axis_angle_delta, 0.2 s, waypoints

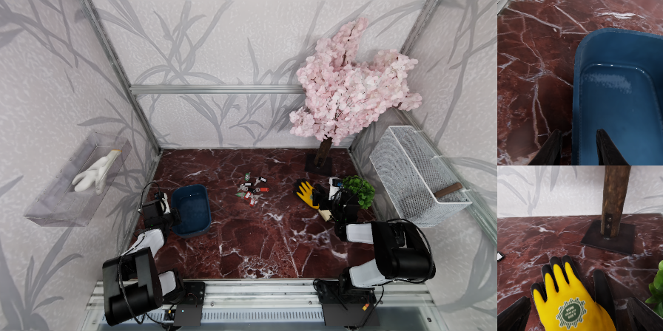R 380 -294 106, 93 12 -34, 10 -99 -8, 88. L 298 376 60, 70 5 -71, 25 -95 17, 31. Camera -123 45 894, 64 0 -77, 0 -100 0

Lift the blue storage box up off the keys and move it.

right position: 0.0 0.0 0.0; gripper: 8.8
left position: -0.3 0.2 0.7; rotation: 0.66 0.30 0.69 0.4; gripper: 3.2
